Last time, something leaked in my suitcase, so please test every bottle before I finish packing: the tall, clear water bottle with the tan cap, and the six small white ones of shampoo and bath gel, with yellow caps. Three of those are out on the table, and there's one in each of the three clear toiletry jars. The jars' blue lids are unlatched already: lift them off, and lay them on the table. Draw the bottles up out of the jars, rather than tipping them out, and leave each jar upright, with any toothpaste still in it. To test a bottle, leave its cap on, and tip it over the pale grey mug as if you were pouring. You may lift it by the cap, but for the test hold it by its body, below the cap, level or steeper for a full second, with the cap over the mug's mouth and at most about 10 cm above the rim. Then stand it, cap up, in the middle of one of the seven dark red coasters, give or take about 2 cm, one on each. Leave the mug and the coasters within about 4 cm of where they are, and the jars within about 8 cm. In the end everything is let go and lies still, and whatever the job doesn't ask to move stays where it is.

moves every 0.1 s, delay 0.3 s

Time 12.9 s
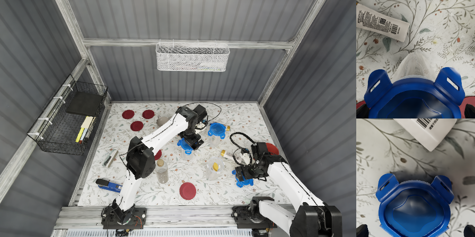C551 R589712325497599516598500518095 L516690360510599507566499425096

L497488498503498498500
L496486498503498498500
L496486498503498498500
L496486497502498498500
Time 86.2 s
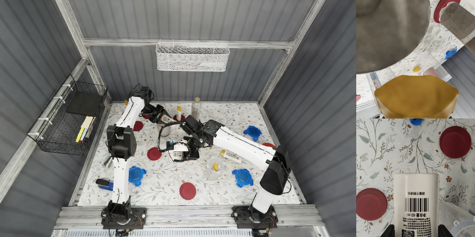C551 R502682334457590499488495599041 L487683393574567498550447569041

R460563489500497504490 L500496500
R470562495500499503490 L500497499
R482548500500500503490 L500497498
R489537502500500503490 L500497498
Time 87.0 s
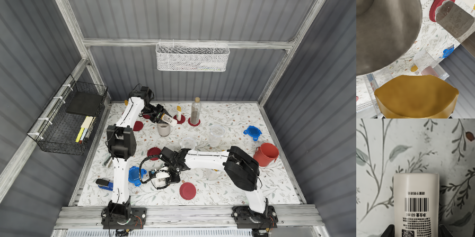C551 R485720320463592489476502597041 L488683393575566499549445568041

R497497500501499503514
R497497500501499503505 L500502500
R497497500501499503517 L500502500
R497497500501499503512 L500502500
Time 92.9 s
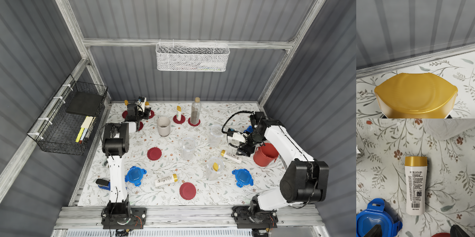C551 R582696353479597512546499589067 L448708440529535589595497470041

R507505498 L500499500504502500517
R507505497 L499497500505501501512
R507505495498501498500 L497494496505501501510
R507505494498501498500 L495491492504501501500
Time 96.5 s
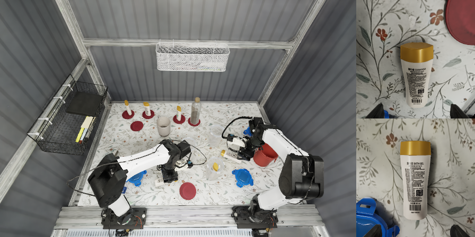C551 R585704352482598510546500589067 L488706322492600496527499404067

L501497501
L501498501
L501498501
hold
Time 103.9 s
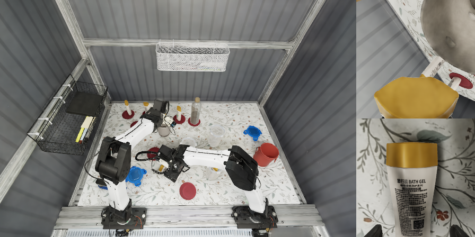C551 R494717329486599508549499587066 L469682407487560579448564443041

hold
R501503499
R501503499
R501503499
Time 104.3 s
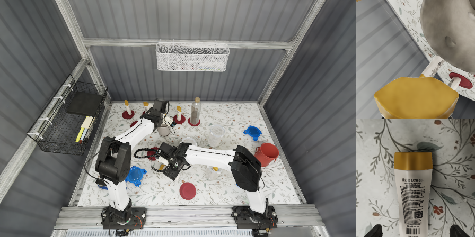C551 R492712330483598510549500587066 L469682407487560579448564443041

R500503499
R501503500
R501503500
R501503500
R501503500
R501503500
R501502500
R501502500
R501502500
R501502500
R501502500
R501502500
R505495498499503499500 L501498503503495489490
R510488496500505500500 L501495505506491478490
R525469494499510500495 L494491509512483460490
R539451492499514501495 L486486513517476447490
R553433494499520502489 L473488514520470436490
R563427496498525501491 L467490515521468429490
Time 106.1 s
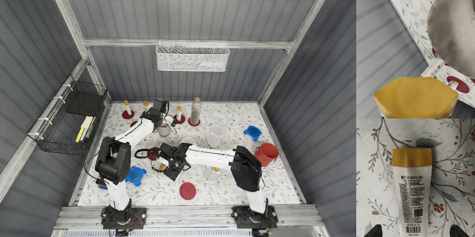C551 R494712329484598510552500586066 L469681408490560580459570442041

R574434499495530499488 L462495514521468426490
R580443498493532497492 L460497514521470424490
R583453496491535496489 L459499513522472424490
R583458493491537497493 L458499513524475424490
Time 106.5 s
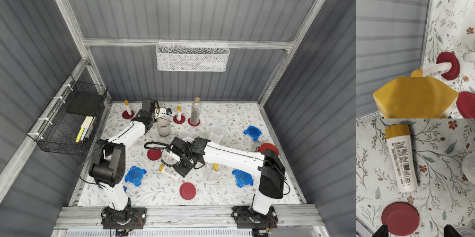C551 R508692327482597513566502575052 L459679411495551586522585452041

R576472493491537498493 L460511511524479429490
R568485493492535500500 L462525511522482433490
R550501492492526499500 L471548508515488448490
R534509492493518498500 L479563503509492461490
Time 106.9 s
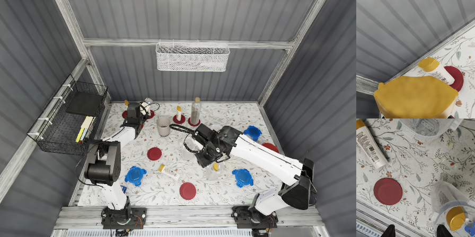C551 R531676329486598514588506547040 L443680414496537593585551484041

R516508494495509499500 L490561498503496478490
R507503496497504500500 L497554496499499489490
R503498497498502501500 L499537496499500496490
R502497498 L498528496499499499490
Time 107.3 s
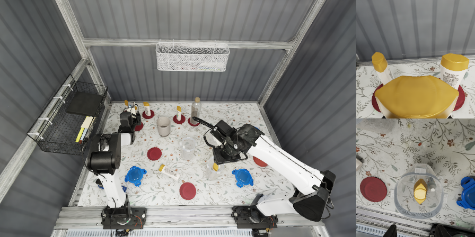C551 R547675328491599512598506521037 L432695417495529596600505504041

R502497498 L497522495499499500508
R502497498 L496521494
R502497498 L496520493498498501514
R501497498 L496520493497499501506
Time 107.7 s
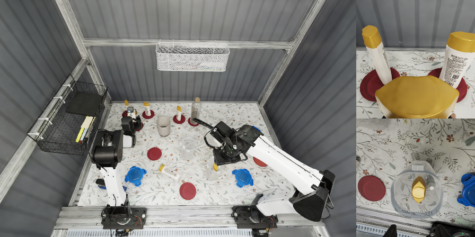C551 R547676327492599511598506519037 L432703417496530595600498505041

R501497499 L496522493497499501517
R500497500 L497523492496499501512
R500498501 L497522487495499501510
R499498501 L498519482494499500500
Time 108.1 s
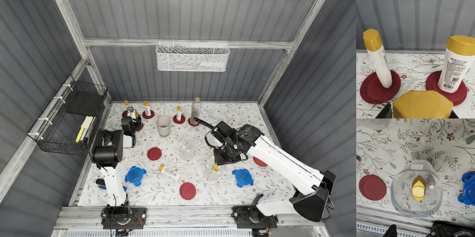C551 R547676327491599510598507518037 L432702417496528596600498505053

R499498502 L500510472493499498500
R499498502 L502497464492498495500
R499499501 L506487452488496489505
L510480447485495482505
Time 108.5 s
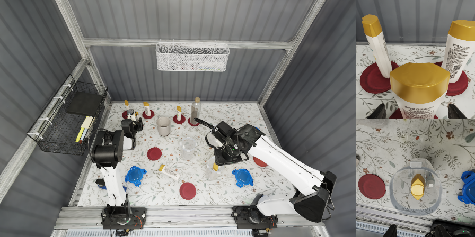C551 R548675327491599509598507518037 L432707414496532594600498505063

L519486442479492476500
L527500437472491471500
L533511432466490468500
L539518428463490467500
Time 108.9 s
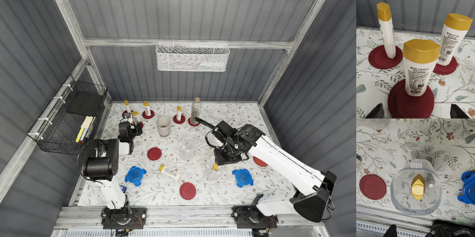C551 R548675327491599510598507518037 L432700400496540591599488510067

L541519425460487468500
L544514425459486469500
L548507424458483471500
L549503421456481473500
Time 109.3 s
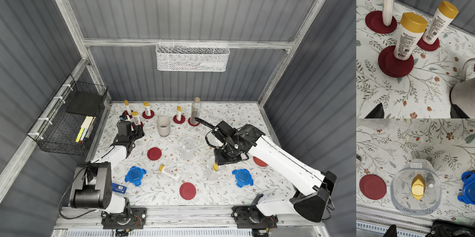C551 R548675327491599510598507518037 L441695384503560580590464524067

L551505418454478478500
L550506416451477483500
L551510418451476490500
L549516421451475497500
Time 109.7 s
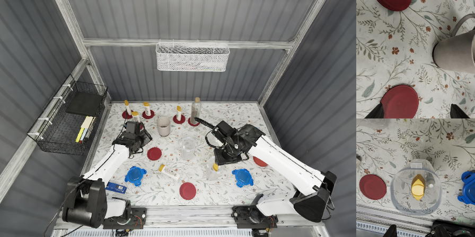C551 R548675327491599510598507518037 L457694366515581556573453549067

L544527430455478504500
L537531439461480509500
L523528455471485511500
L513521468480491510500
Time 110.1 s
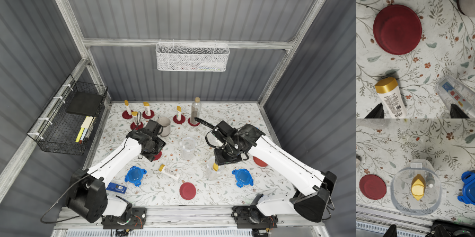C551 R548675327491599510598507518037 L477695347520595523558470575067

L502510479488494507500
L496502484492497505500
L494499486494498504500
L493499487494499504500
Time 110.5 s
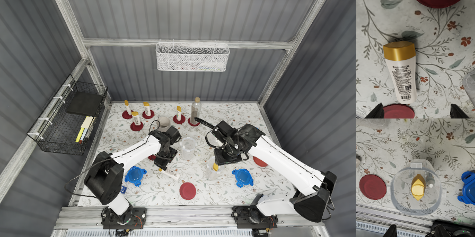C551 R548675327491599510598507518037 L488705337512599500551494586067

L493499487494500504500
L493499487494500504500
L494499488494501504500
L495499490495501503500
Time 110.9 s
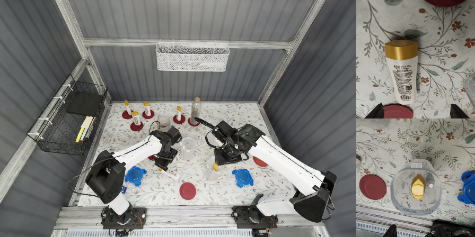C551 R548675327491599510598507518037 L488705337511599500548495588067

L497500493497501503500
L498501495498501502500
L499501497
hold
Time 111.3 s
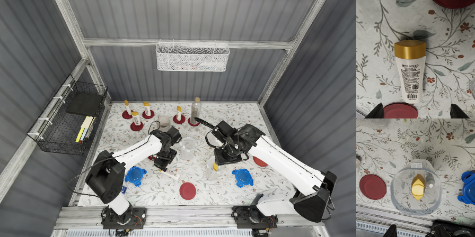C551 R548675327491599510598507518037 L487704335509600496548499588067

hold
hold
hold
R499505502498500499500 L506503502499501495500
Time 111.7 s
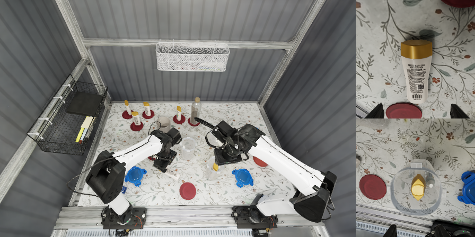C551 R548675327491599510598507518037 L486705334508600494549501587067

R498510503496501497500 L511506503498501490500
R495522507494501494500 L513516506497501484500
R492533510492501492500 L513525508497501480500
R492541511493501493500 L506536505496500484500
R493544511495501496500 L504540502496500487500
R496539507498501498500 L503536499498501492500
R497533505499501499500 L500531498499500496500
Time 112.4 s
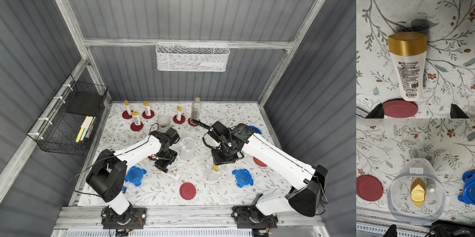C551 R546681328496600504598503518037 L489709334520598490548499588067

R498525503499501499500 L499522498499500498500
R500519501498501499500 L498517497
R500513502 L497511498499500499495
R500509502 L497507497499500499495
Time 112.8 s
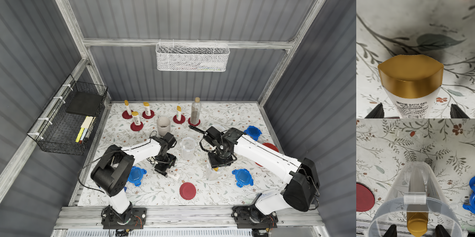C551 R546692329500600501598500517037 L489720333525596485548501588067

R499506502 L497505498500500499493
R499506501 L497504499500500499495
R500506500 L497504499500500499493
R500506500 L497503498499500500495
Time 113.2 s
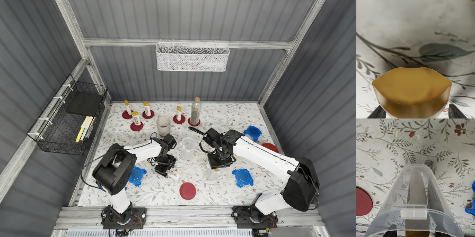C551 R546694329499600501599500517037 L489722332525596485548501588063

R500505500498500499493 L497503498499500500488
R500503500499500499493 L498501499500500500490
R500501499499500499484 L498501499500500500483
R500501499499500499487 L499500500500500500487
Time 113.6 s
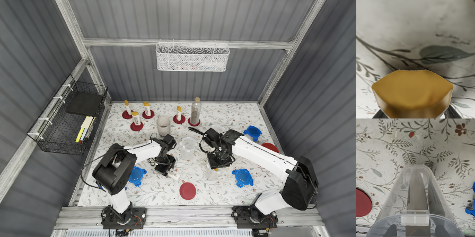C551 R546695329500600500599500517036 L489723332525596485548501587054

R500501499499500499488 L500499501500500500489
R500500500500500500489 L500499501500500500489
R502495497498500498490 L499492496498501500489
R505490494497500497490 L497485492497503499490
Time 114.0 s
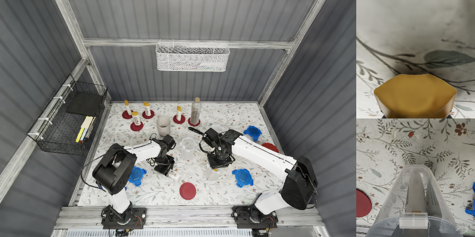C551 R546695329500600500599500517025 L488723332525596484548502587041

R506475492498500498490 L495467496497505493490
R507461491 L495448503499507487490
R507445492504500504490 L496429525506508476490
R508435491508500508490 L496420540511510469490
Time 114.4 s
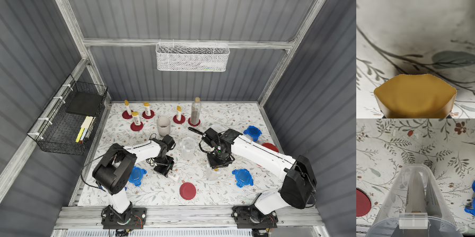C551 R547695329502600498599498517025 L487723330524595481550504587041

R512429485513500512490 L496424554515511467490
R514427482515499514490 L498430561518513467490
R516434486515498514490 L504439565520516468490
R517442493513497513490 L509447568520517469490
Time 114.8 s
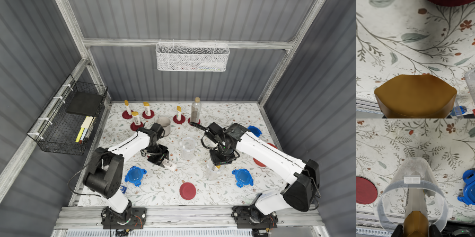C551 R547682328498600502599501517025 L484705341544589487551488585041

R517459503510497509490 L513453567521517471490
R517470512507497507490 L516454567521517472490
R513480513505498504490 L517460560520515474490
R509484511505498504490 L516466555517512475490
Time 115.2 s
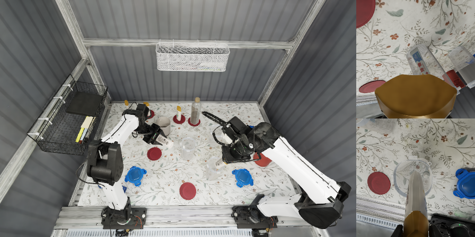C551 R552663325485598516598512517025 L482688366567575497551457575041

R502488506504497503490 L511478538512508481490
R499490502504497503490 L508484527508505486490
R498490501504497503490 L506487513505503490490
R498490501504498503490 L506486506504503493490
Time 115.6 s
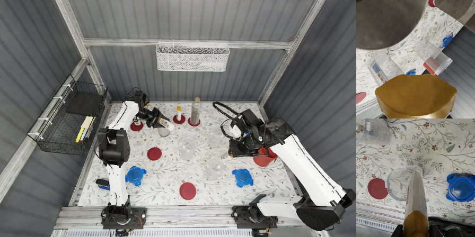C551 R558659330483597519598514515025 L485680387581558501547434559041

R498490501504498503490 L505486503503502494490
R498489501504498503490 L505487503503502495490
R498490501504498503490 L505489503503501495490
R499492500503499502490 L504491503502501496490
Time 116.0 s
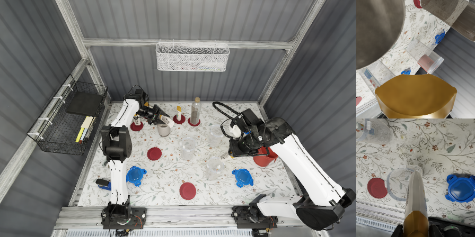C551 R558659330483597519598514516025 L486679391585553500544430556041

R500496499 L504492503502501496490
R500497499 L503494503502501497490
R500498500 L502497501
hold
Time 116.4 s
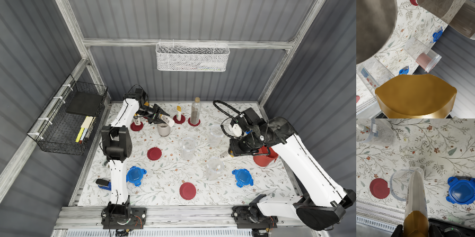C551 R557657330481596521597515518025 L486678391586551500543428555041

hold
hold
hold
R505500507500502499490
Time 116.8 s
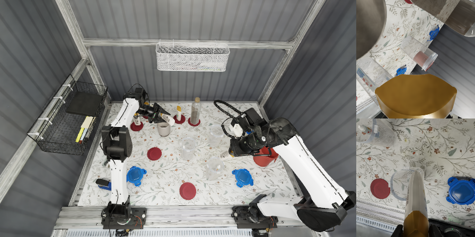C551 R558657330481596521597515518025 L487676392587549500541427554041

R512501513500504497490
R523509529497510494490
R531520542493513491490
R536538554488515489490
R538551560486514489490
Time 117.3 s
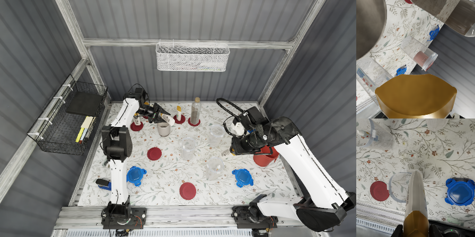C551 R560656332481595523598515515025 L487676392587549500541427554041

R535560559488511491490 L498501506511501503490
R531565557491509493490 L496502511521503505490
R523565540494505495490 L492503509534505507490
R517566524493503496490 L488500504543507510490
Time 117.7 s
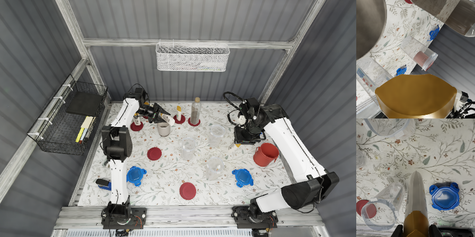C551 R571667349493599512600507495025 L487676392587549500541426553041

R510556507493501496490 L482491497552508512490
R507544498493500497490 L479481496559508513490
R505532494494500497490 L476481492562508513490
R505525491494500497490 L475484489563508514490
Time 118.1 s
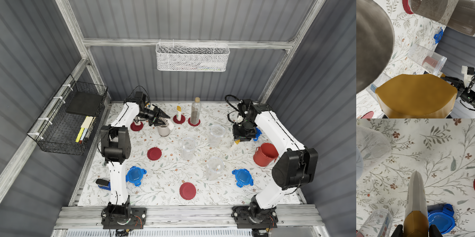C551 R578686361498600505599503487025 L486683392586551506547418534041

R505519491494500497508 L475488487564508517490
R505516491494500497500 L474490486566507519490
R505513491494500498514 L473490485567506521490
R505513491494500498506 L472490485569505523490
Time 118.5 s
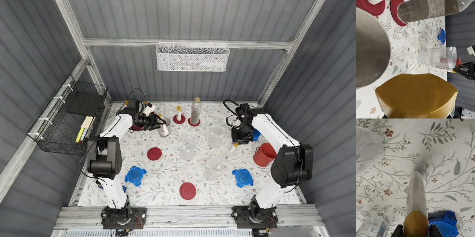C551 R578693361498600504599502488025 L480682384583551524555417487041

R505513491494500498517 L472493485568503525490
R504511491494501498512 L473496485567501526490
R502508507505501498509 L477503488559499524490
R501504522516501498500 L479507491552498522490
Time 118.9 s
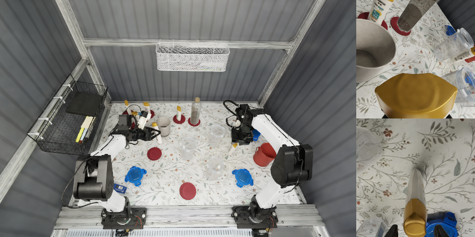C551 R579694361499600503599502488036 L472686373578544543562445444041

R500500529528502497500 L484510497539497517490
R499492532538502497500 L488511501529496512490
R498484530545502497500 L491514505518496508490
R496481531549502498500 L492518504510496505490
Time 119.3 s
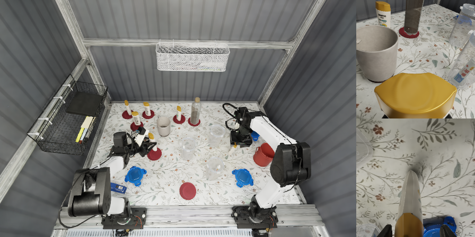C551 R580699361501600504599499488046 L467695364573535559566486426041

R495481530549503498500 L493516503507496503490
R496481529548503499500 L494515502505496502490
R495478528547503499500 L497510499504498501490
R496475527546503500500 L500504497504500500490
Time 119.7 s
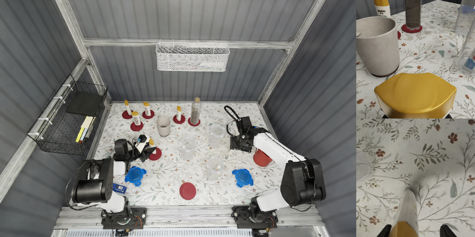C551 R581702362506593536599498488047 L466704363572533561566497425041

R496473525544503501500 L501500495504501500508
R496472524542502501500 L501500493502501499500
R496474520537501501500 L501499493502500499514
R495475517532501501500 L500499494501500500506
